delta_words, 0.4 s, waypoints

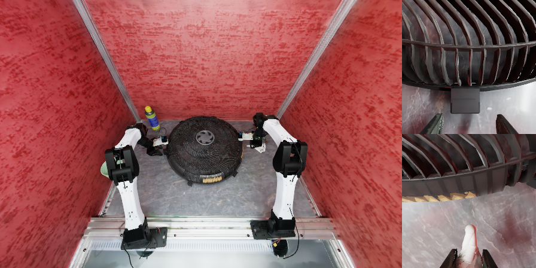R 350 722 495, 0 100 2, 27 -2 96, 21. L -263 752 468, 50 87 7, 20 -4 -98, 50. Camera 797, 1 77 63, 100 -1 0

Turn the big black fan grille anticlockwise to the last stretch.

R left 9 down 4 tipaway 0 close 21 L right 16 down 24 away 7 tipaway 1 close 1
